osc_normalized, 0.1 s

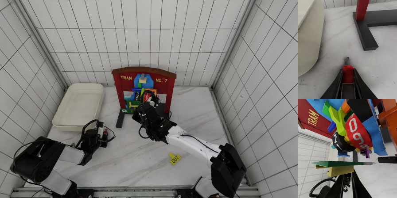R 347 -6 224, 76 43 -49, -7 -70 -71, 15. L 331 205 13, 80 -17 -58, -21 -98 -1, 23. Camera -120 -62 880, 64 0 -76, 0 -100 0

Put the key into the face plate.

[0.000, 0.001, -0.002, 0.000, 0.000, 0.000, 1.00, -0.001, 0.000, 0.052, 0.000, 0.000, 0.000, 1.00]
